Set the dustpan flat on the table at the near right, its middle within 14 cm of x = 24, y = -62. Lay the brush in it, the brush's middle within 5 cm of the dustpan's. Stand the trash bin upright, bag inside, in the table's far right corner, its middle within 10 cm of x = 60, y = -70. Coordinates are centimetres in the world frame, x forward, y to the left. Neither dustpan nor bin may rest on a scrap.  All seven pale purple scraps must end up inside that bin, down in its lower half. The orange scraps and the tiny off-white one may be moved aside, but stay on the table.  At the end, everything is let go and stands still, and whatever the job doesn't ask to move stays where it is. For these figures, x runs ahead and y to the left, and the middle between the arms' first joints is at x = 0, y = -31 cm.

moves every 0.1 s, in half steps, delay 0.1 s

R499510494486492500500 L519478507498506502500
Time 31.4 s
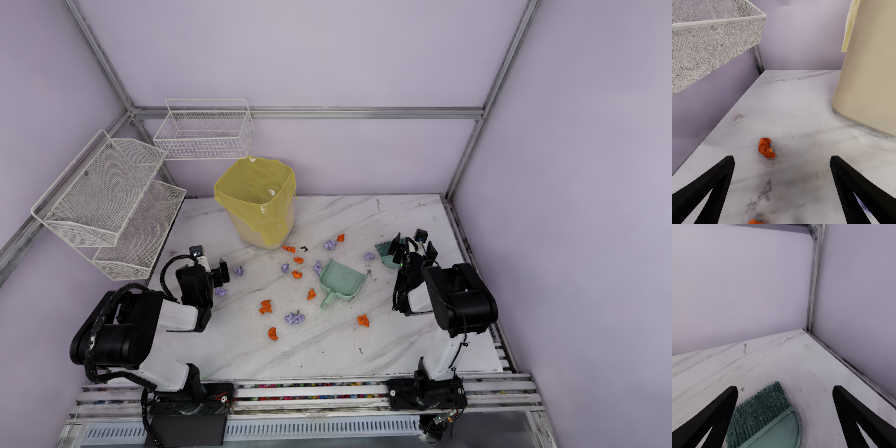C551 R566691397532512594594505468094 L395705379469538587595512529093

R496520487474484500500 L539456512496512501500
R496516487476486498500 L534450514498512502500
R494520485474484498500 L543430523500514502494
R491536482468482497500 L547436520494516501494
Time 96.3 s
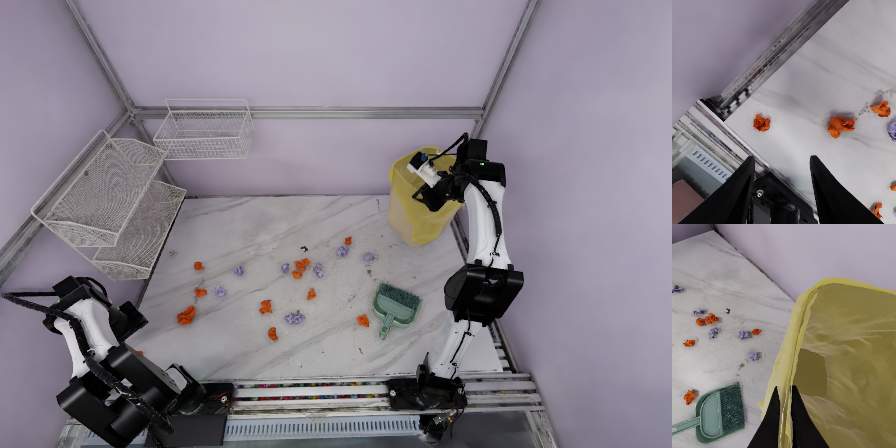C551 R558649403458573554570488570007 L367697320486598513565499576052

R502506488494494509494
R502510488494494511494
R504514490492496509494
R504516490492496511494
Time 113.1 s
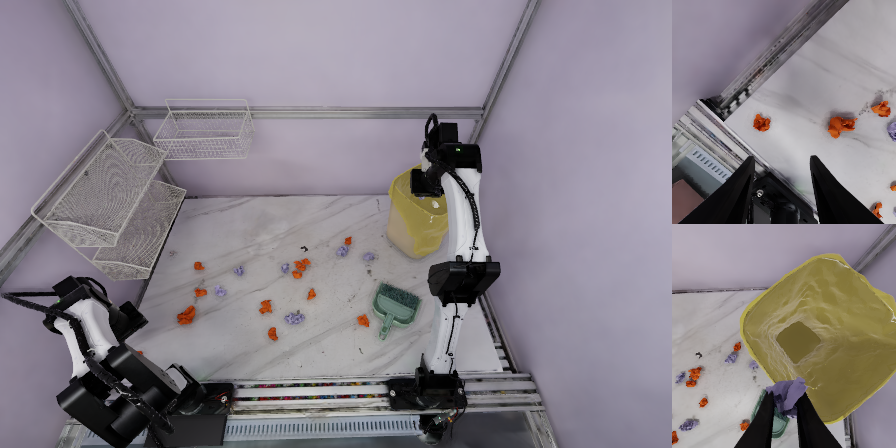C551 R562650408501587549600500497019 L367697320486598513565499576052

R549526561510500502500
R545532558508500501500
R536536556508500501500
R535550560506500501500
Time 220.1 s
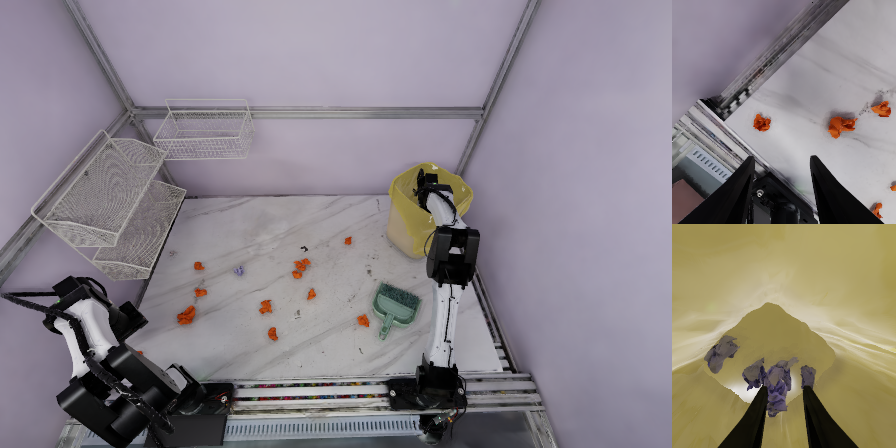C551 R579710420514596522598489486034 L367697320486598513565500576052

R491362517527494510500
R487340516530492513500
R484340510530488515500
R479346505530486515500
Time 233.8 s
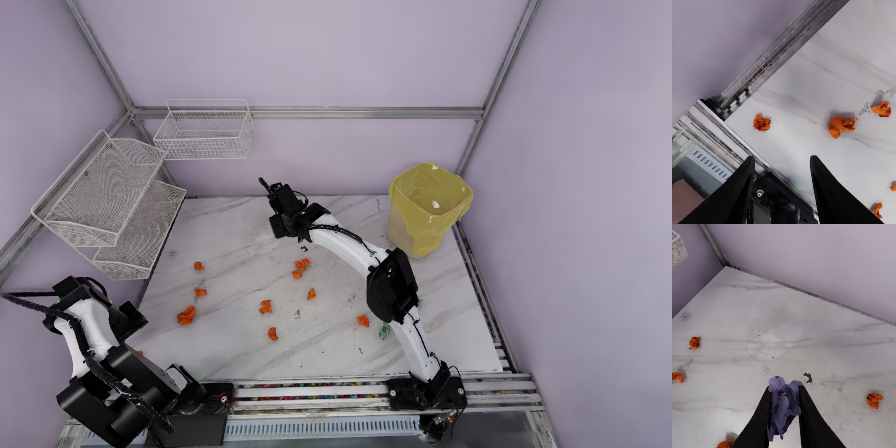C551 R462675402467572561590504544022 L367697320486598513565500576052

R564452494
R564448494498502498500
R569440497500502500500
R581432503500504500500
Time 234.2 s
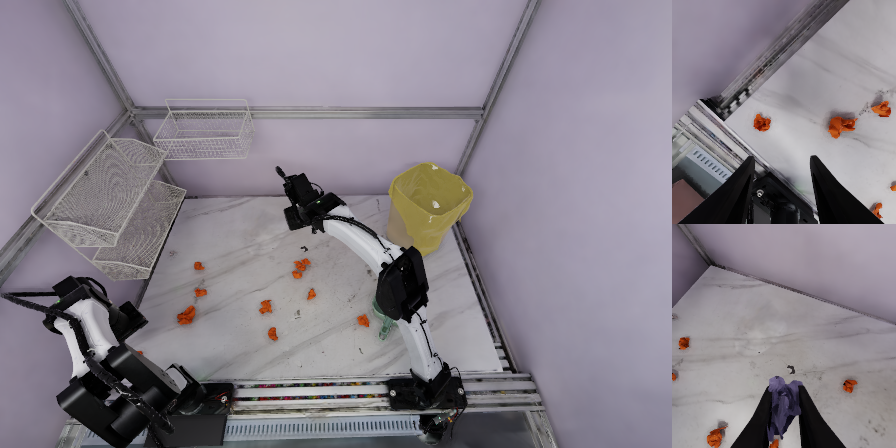C551 R471673404470575559591504541022 L367697320486598513565500576052

R568436503
R570436503502504500500
R571432501502504502500
R577426502502504502500
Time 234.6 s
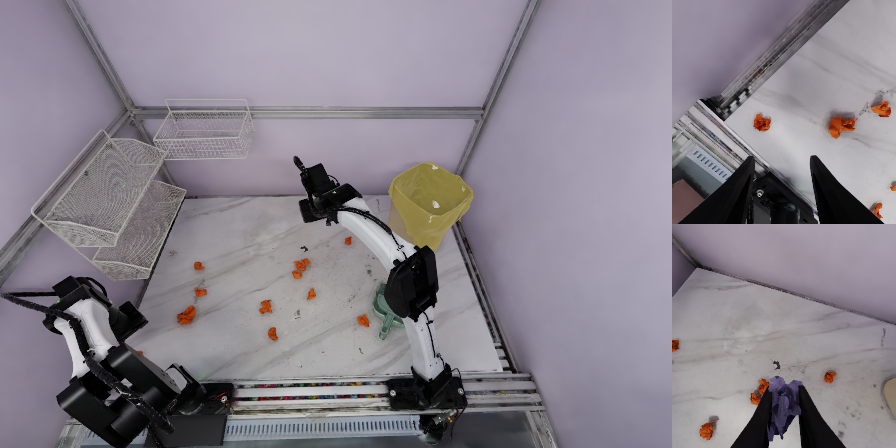C551 R483669407474577558593504536022 L367697320486598513565500576052

R563428498
R569426499506502503500
R571430497504502503500
R579430501504504503500
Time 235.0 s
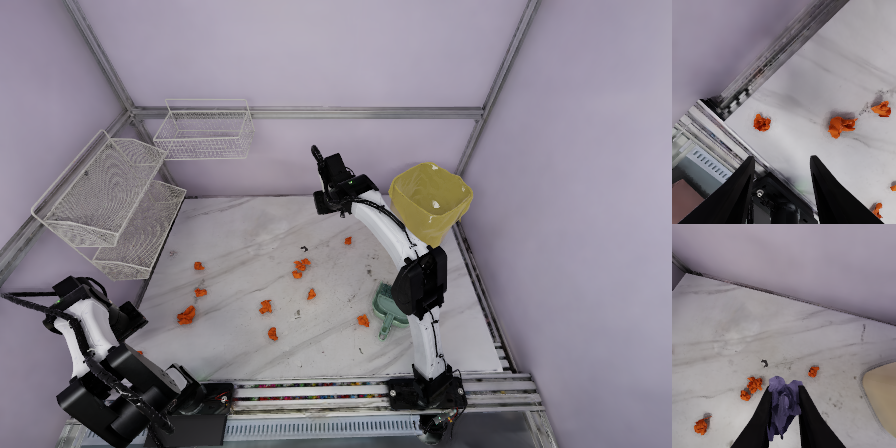C551 R494664410476577559595505532022 L367697320486598513565500576052

R561436498506502503500
R567436497506502503500
R570436495504502503500
R578432496504504503500
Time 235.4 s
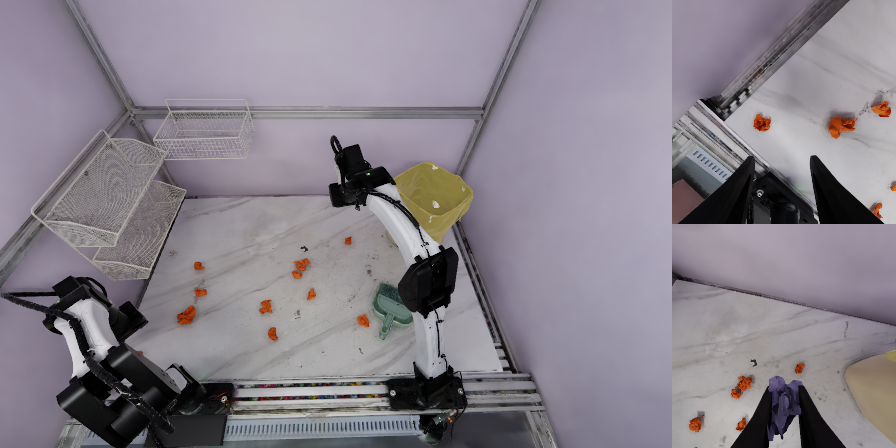C551 R505660413479578559596505528022 L367697320486598513565500576052

R564440494
R566448492504502501500
R568454491502502500500
R578446494504502501500
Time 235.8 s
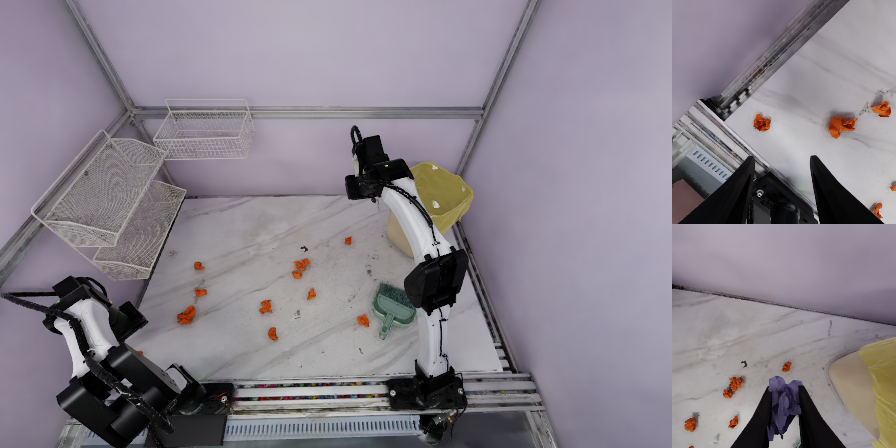C551 R516655415481578560597506523022 L367697320486598513565500576052

R562448494
R565456496504502501500
R566466494500502500500
R573466498500502502500
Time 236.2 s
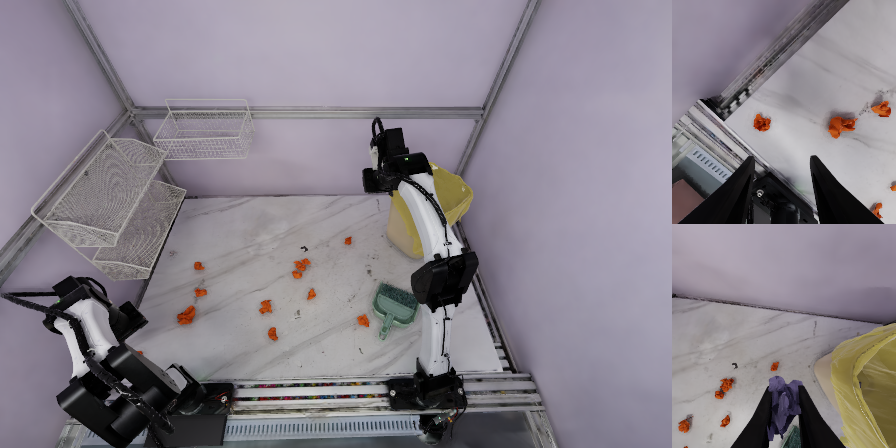C551 R528649417483577562598506518022 L367697320486598513565500576052

R559478497
R562502502494502499500
R562520504490502498500
R570520507490504500500
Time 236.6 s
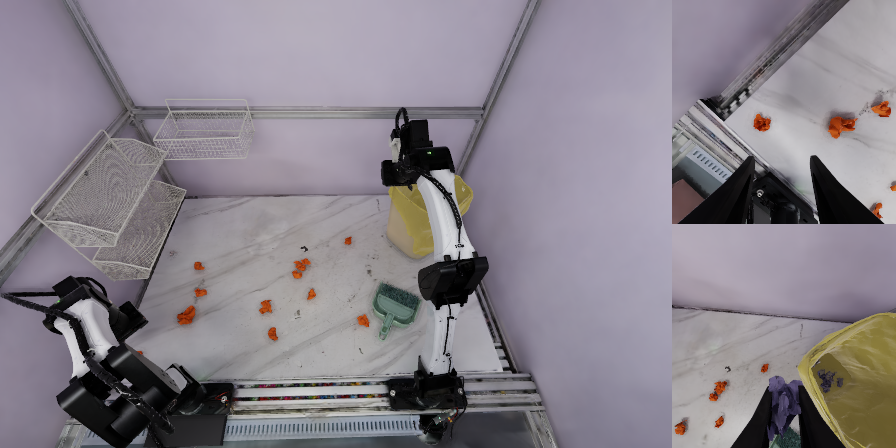C551 R541645419486576564599507514022 L367697320486598513565500576052

R556516505492502501500
R560520506492504501500
R560528506492502501500
R565536508490502500500
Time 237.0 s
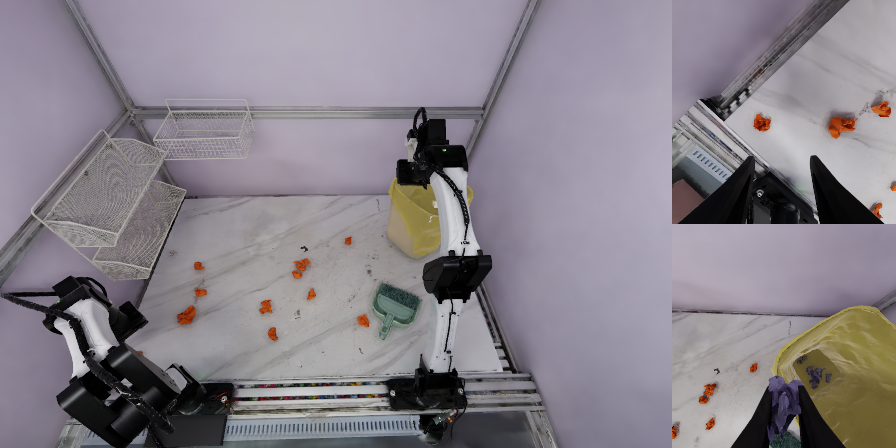C551 R552647421489577562599508508022 L367697320486598513565500576052

R552530506492502501500
R550542506488502500500
R546550505486502500500
R549560508486504500500
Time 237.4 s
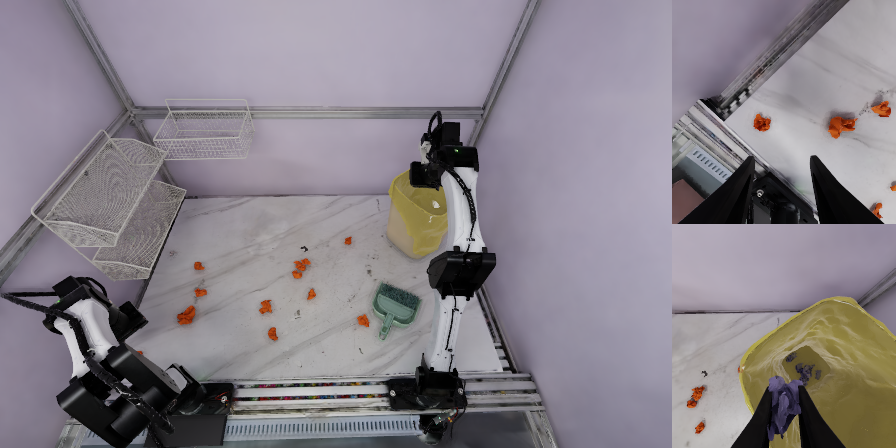C551 R563652423492580560600508503022 L367697320486598513565500576052

R538552506488502500500
R536562502486504500500
R532574505484504499500
R536592506480504499500
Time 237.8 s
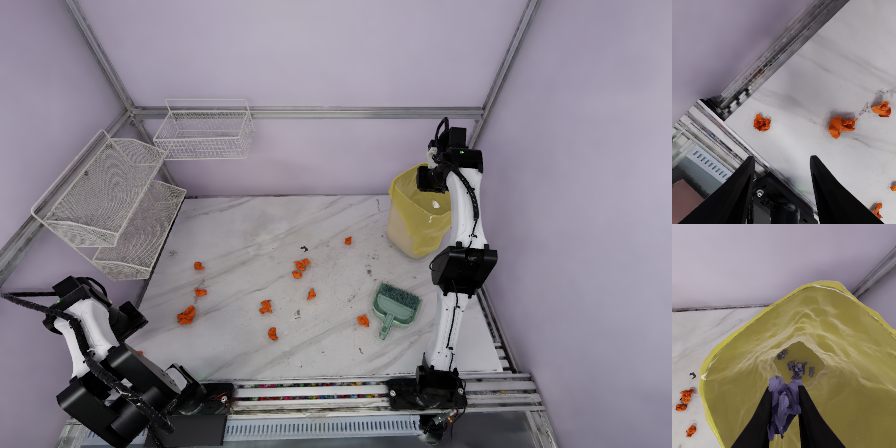C551 R570660423494584554600508498022 L367697320486598513565500576052

R527574508484502497500
R526578504485504495500
R520584499485506495500
R519594497481506495500
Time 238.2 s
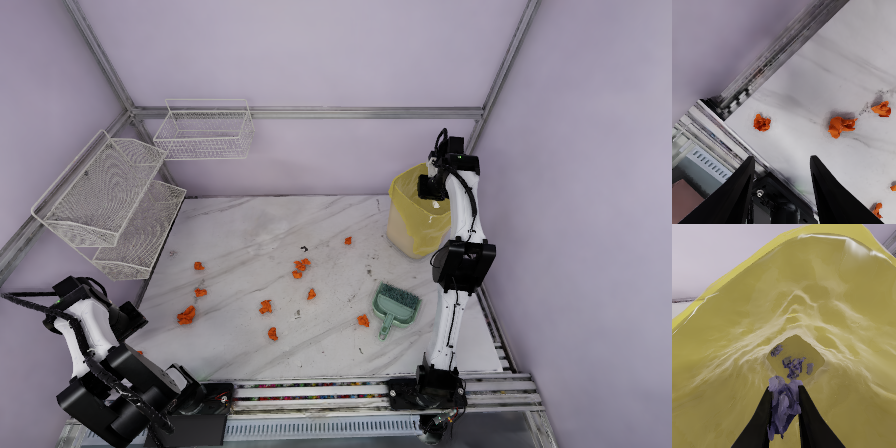C551 R573673424496589546600508495022 L367697320486598513565500576052

R514568498487506494500
R514566500489506494500
R511582496487508494500
R509600491481510495500
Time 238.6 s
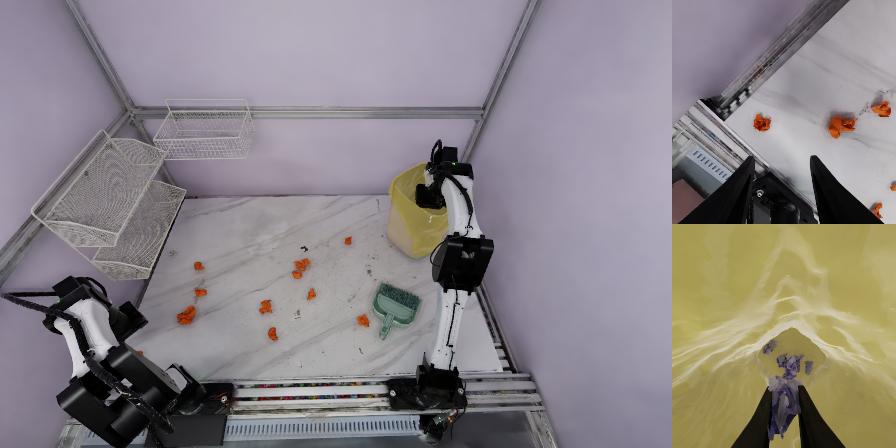C551 R575683423499592540600505492022 L367697320486598513565500576052

R509580493485508495500
R507576495486508496500
R503572492486506496500
R502574490486506496500
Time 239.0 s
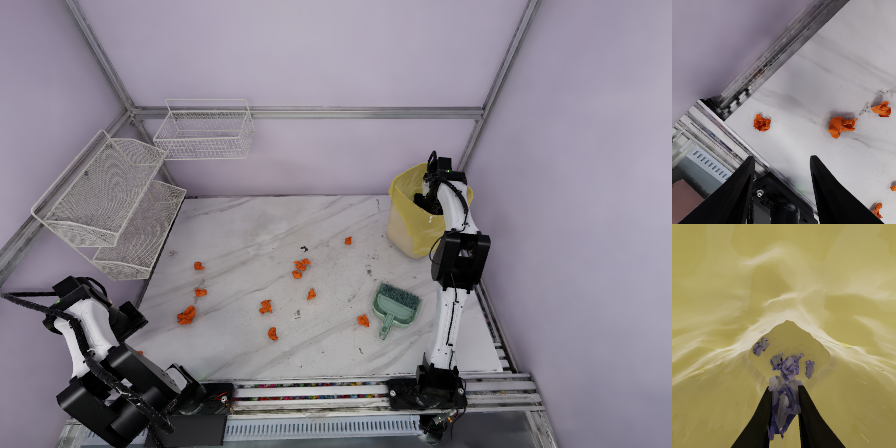C551 R576694423501594534599503489022 L367697320486598513565500576052

R500574490486504496500
R498560489488504498500
R496550489490504498500
R498542489490502498500
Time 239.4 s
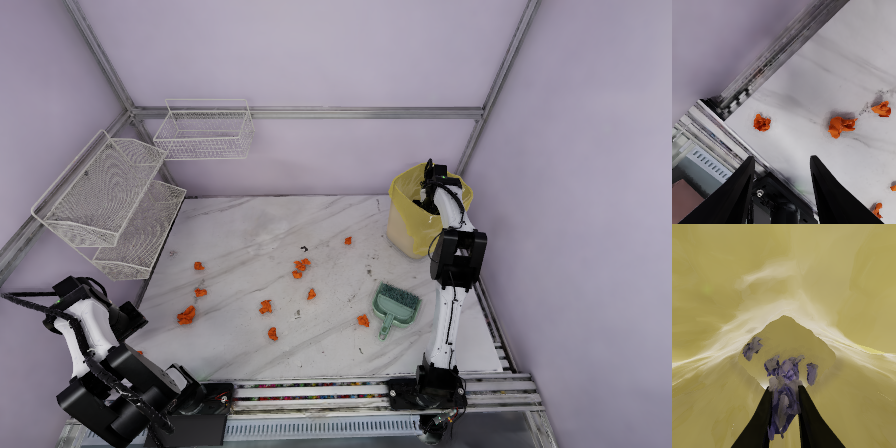C551 R577701423502595531599502487022 L367697320486598513565500576052

R496542487490502498500
R496544487490502498500
R494544485488502498500
R494544485488502498500
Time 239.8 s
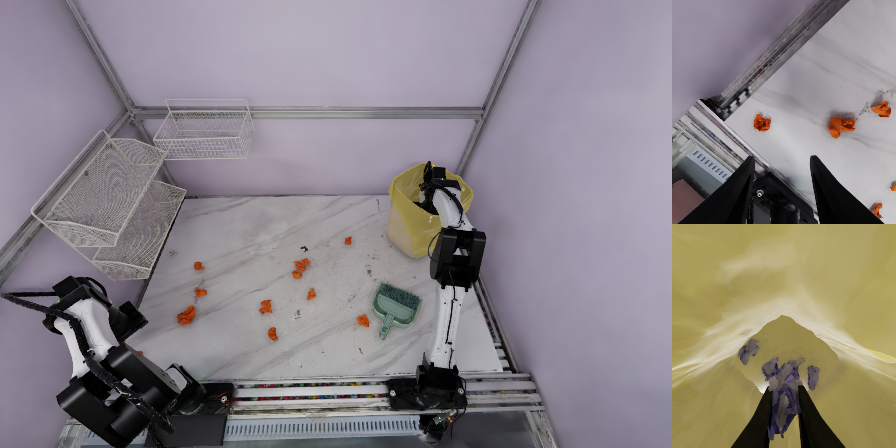C551 R577704423503595530599501486022 L367697320486598513565500576052

R494544485488502498500
R494538485490502498500
R497532483490502498500
R497528483490500498500
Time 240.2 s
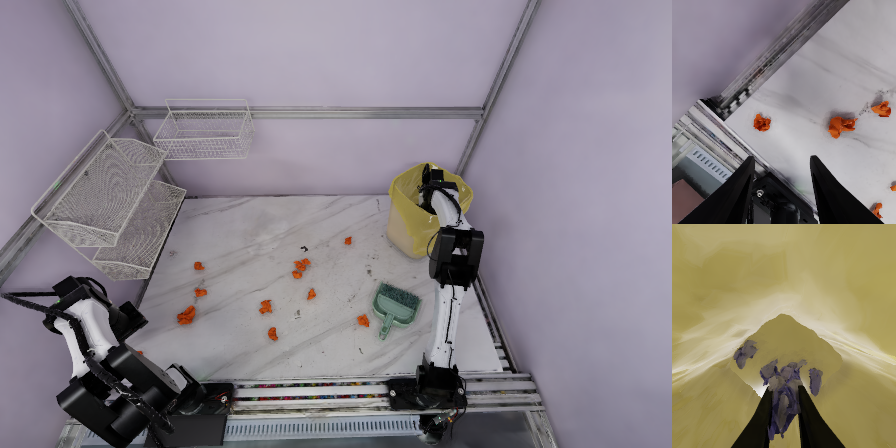C551 R577707423503596528599501485022 L367697320486598513565500576052

R496524485492500499500
R494524485492500499500
R494524485492500499500
R496520485492500499500
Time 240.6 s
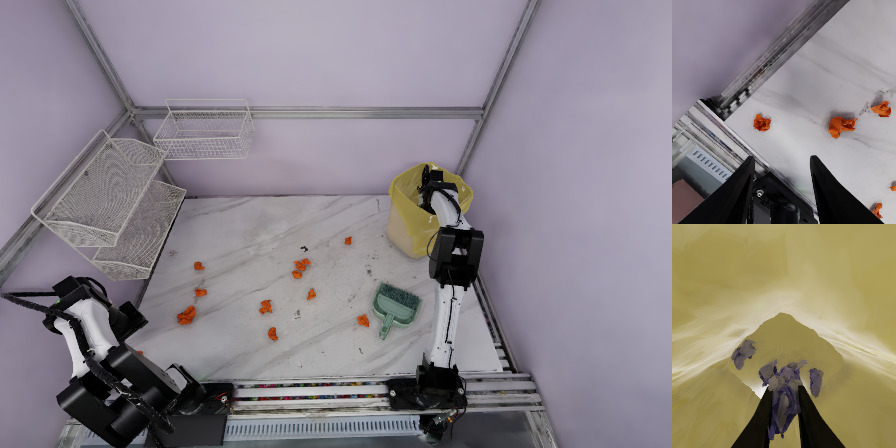C551 R577708422504596527599500485022 L367697320486598513565500576052

R497512491
R499506494
R501504494
R499502496
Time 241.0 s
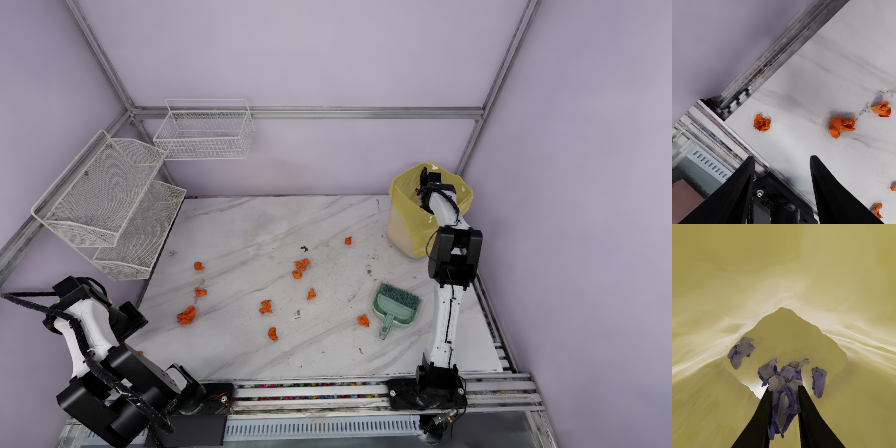C551 R576710421504597526599500485022 L367697320486598513565500576052

R499502496
hold
hold
R498500498498500500516
R498500498498500500516
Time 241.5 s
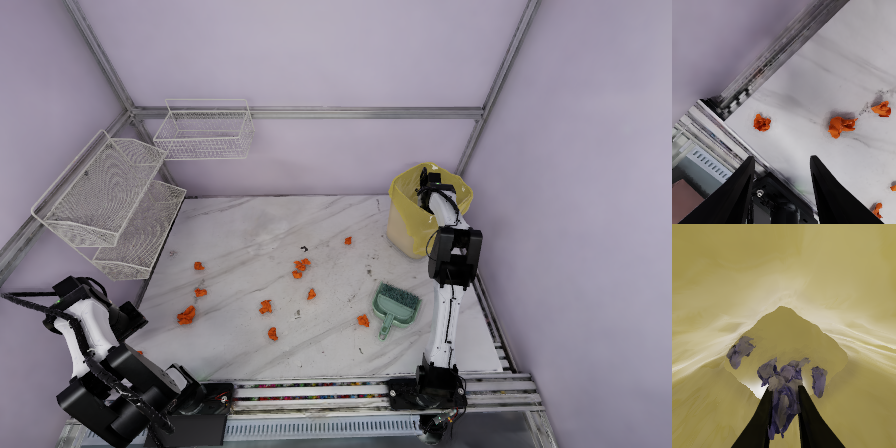C551 R576710421504597525599500485028 L367697320486598513565500576052

R500500500500500500509
hold
R502496502
R502496502
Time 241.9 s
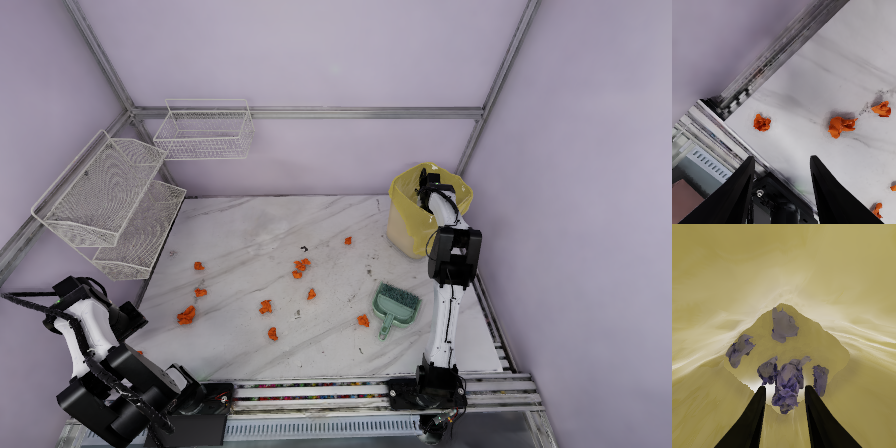C551 R576710420504597524599499485037 L367697320486598513565500576052

R503466507506500499500
R502434511510500500500
R504388515518500499500
R505350521527500496500
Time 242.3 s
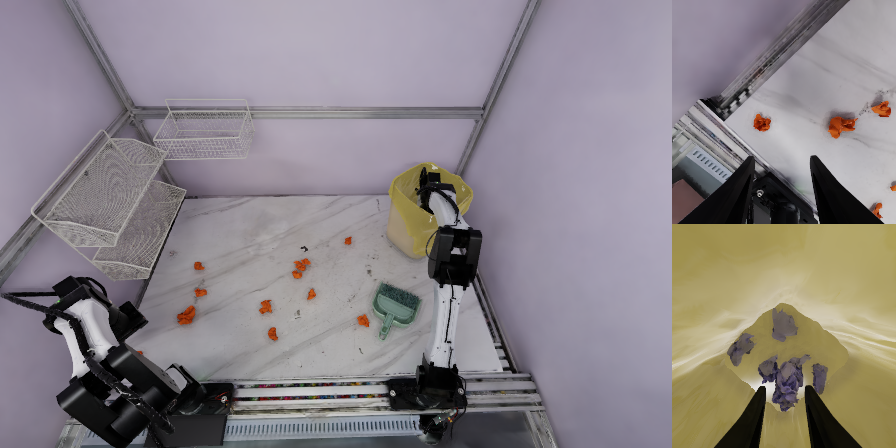C551 R576707421504597525599499485037 L367697320486598513565500576052

R505324517531500497500
R505350507527500496500
R503336505531500497500
R502332486529500497500
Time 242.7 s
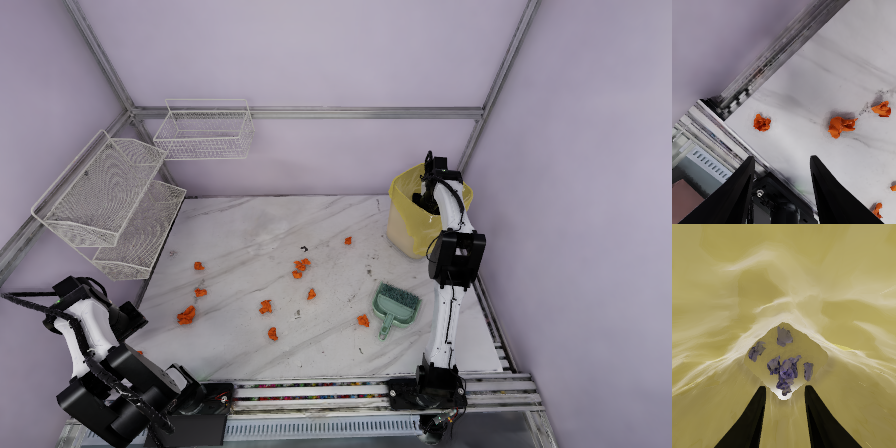C551 R576690424505593535599500485037 L367697320486598513565500576052

R501314480533500495500
R502346478529500497500
R499346453529500495500
R497352431527500494500
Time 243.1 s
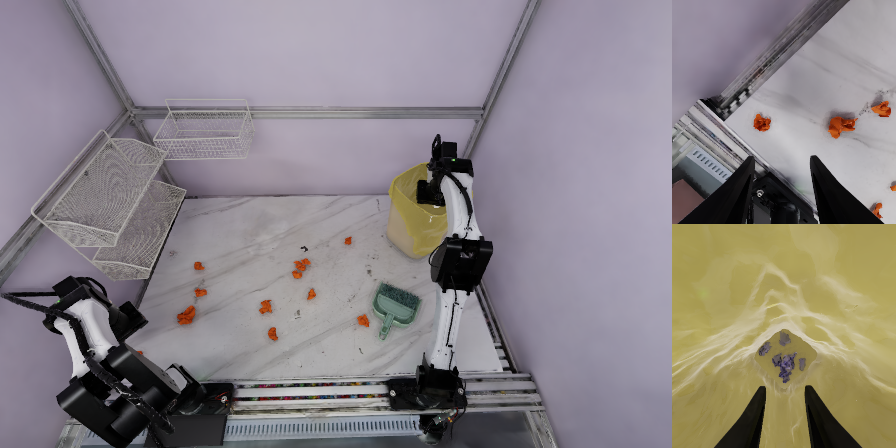C551 R576671422506589545599500485037 L367697320486598513565500576052

R495370416523500496500
R495380416525500496500
R495400420523500496500
R499428445521500495500
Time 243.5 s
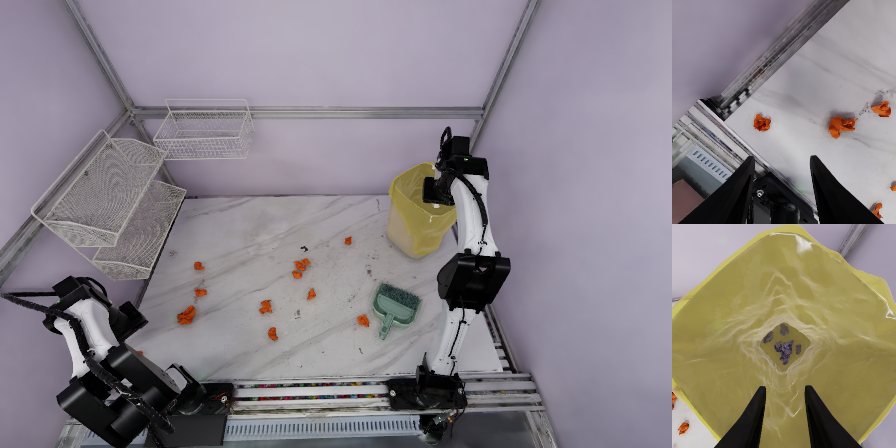C551 R574658407507587550599500485037 L367697320486598513565500576052

R500436449523500496500
R499440443523500496500
R498438435525500496500
R501430445527500496500
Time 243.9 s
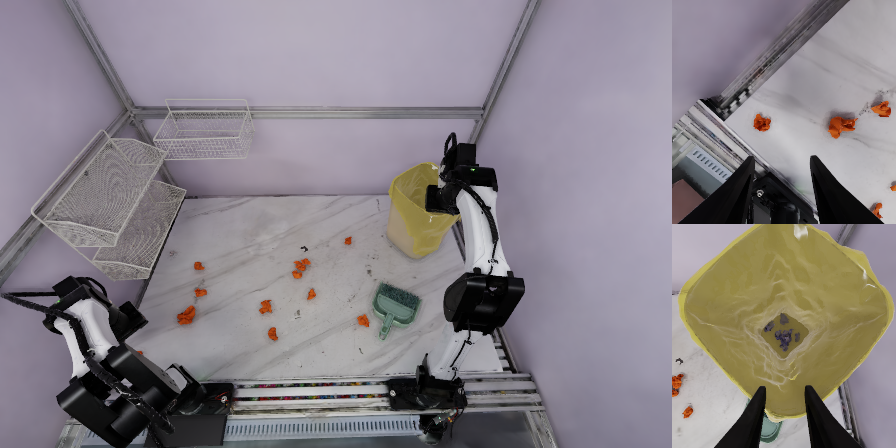C551 R573655396508586551599500485037 L367697320486598513565500576052

R501434458529500497500
R501446468525500496500
R500460472521500495500
R502460478521500497500
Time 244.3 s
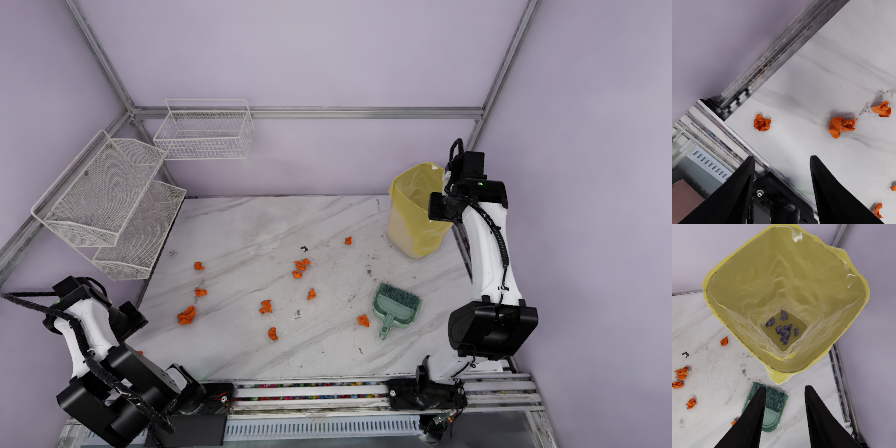C551 R572651388508583556599500485037 L367697320486598513565500576052

R503458482521500497500
R504458486521500497500
R504458488519500497500
R504460488519500497500
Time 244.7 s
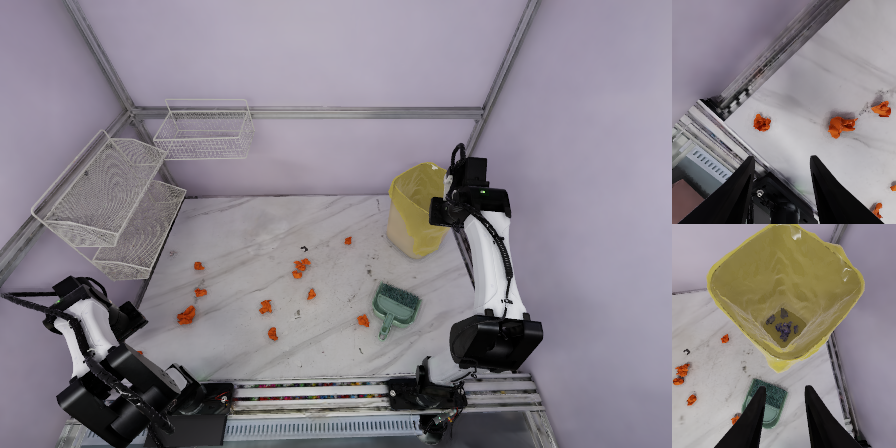C551 R572650385508582557599500485037 L367697320486598513565500576052

R504462488519500497500
R504464488519500497500
R505462495517500497500
R506462501517500497500
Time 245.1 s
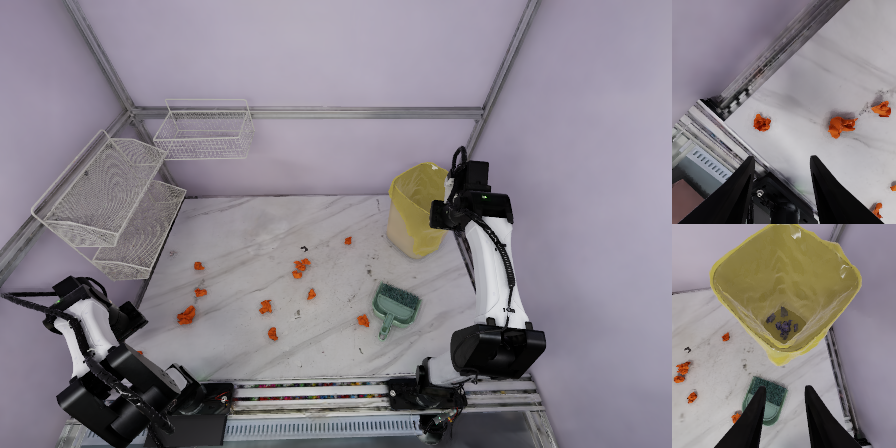C551 R571649382509581558599500485037 L367697320486598513565500576052

R505466505517500497500
R505466505517500497500
R505466505517500497500
R505466505517500497500
R506468503514500498500
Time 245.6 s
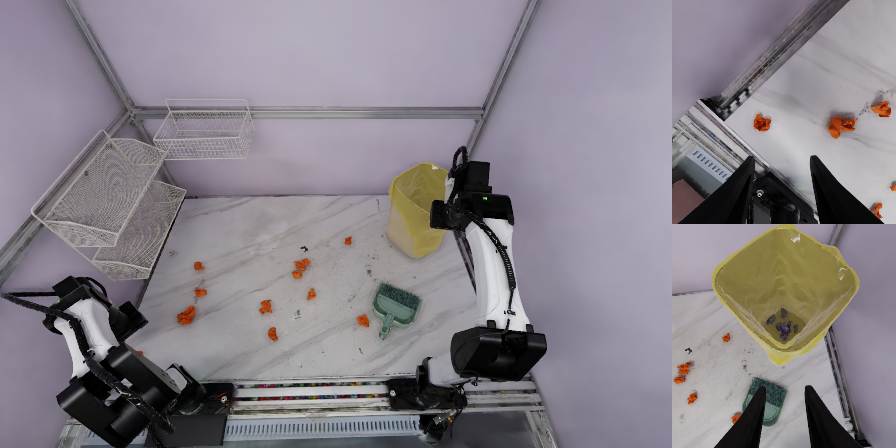C551 R571647382509579560599500485037 L367697320486598513565500576052

R506478503511500498500
R503492505
R499500504
R498504502
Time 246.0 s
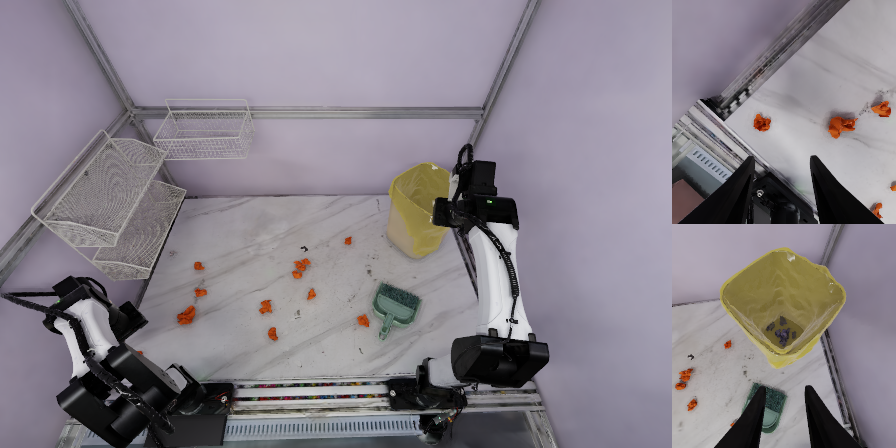C551 R572644383510576564599500485037 L367697320486598513565500576052

hold
hold
hold
hold
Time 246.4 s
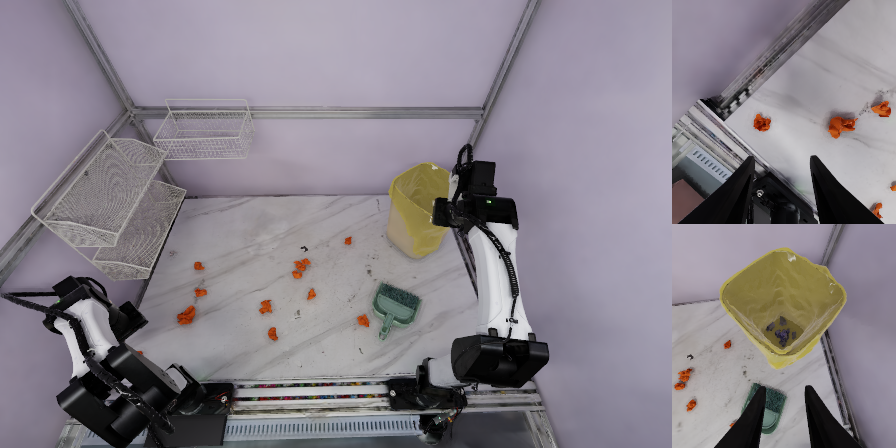C551 R572644383510576564599500485037 L367697320486598513565500576052

hold
hold
hold
hold
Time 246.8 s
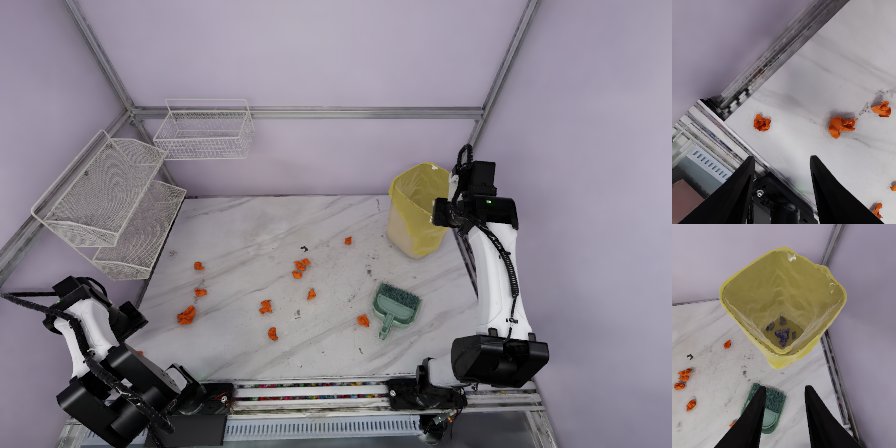C551 R572645383510576564599500485037 L367697320486598513565500576052

hold
hold
hold
hold
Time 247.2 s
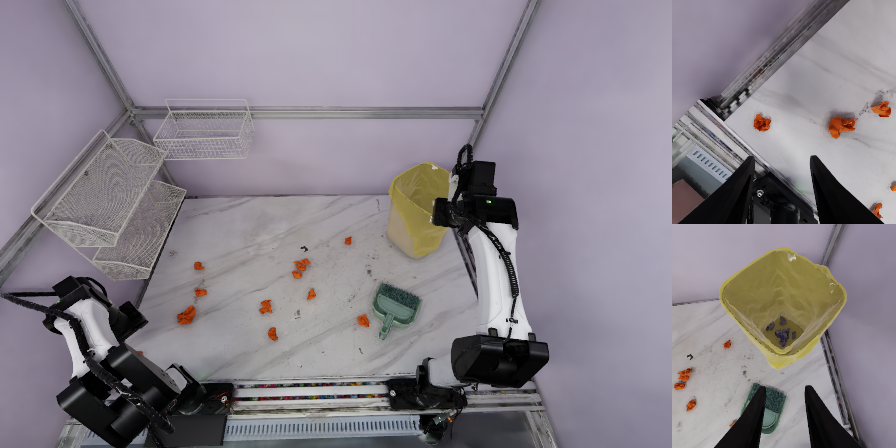C551 R572645383510576564599500485037 L367697320486598513565500576052

done
